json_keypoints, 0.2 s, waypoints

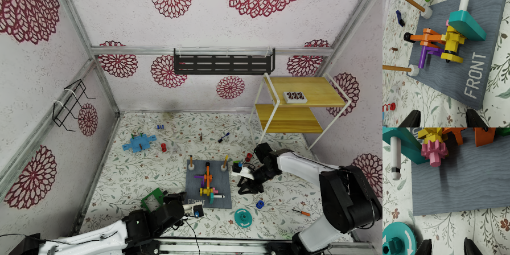R 229 -129 65, -19 61 -77, 94 -12 -32, 35. L 162 112 106, 65 -44 -62, -75 -19 -64, 44. Camera -74 76 833, 65 2 -76, 2 -100 -1
{"right": {"points": [251.2, -201.6, 157.5, 202.8, -125.4, 73.8, 254.8, -132.3, 55.8]}, "left": {"points": [84.7, 165.4, 180.8, 138.5, 105.9, 86.0, 186.1, 118.3, 126.8]}}

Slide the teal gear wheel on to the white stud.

{"right": {"points": [237.2, -204.2, 177.1, 190.0, -151.4, 76.2, 243.5, -159.5, 62.4]}, "left": {"points": [89.7, 195.4, 192.9, 133.4, 139.9, 90.9, 184.6, 159.1, 121.7]}}
